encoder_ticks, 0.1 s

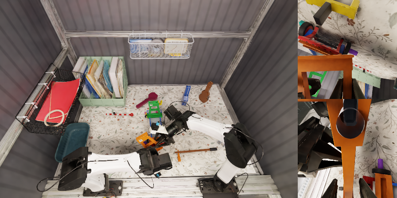R joints 38 100 68 -42 -55 -46, 188 20 139, -40 73 -56, 91 23 -34, 32. L joints -78 83 53 -51 -43 78, 159 69 116, 67 2 -75, -35 89 -30, 12. Camera -107 67 894, 63 -1 -78, -2 -100 0
2481,3186,2824,1565,1428,1522,32,1160,2993,2656,1473,1564,2936,12

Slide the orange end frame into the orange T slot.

2481,3186,2824,1565,1428,1523,28,1160,2993,2656,1473,1564,2936,0
